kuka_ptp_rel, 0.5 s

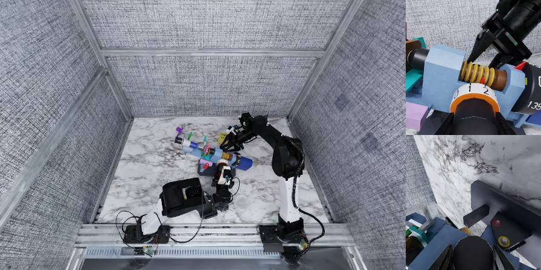R joints 15 128 107 -67 -51 15, 390 -62 123, -16 76 -63, -4 -65 -76, 41. L joints -72 124 46 79 -68 7, 271 -44 120, 100 -8 3, -8 -99 -11, 43. Camera -132 55 878, 63 0 -78, 0 -100 0

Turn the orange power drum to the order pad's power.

R: PTP_REL {A1 -0.69, A2 1.19, A3 1.72, A4 -0.77, A5 -0.15, A6 -0.75}
R: GRIP(55.3)
L: PTP_REL {A1 -0.65, A2 -0.14, A3 -0.31, A4 0.19, A5 -0.62, A6 0.06}
L: GRIP(27.6)
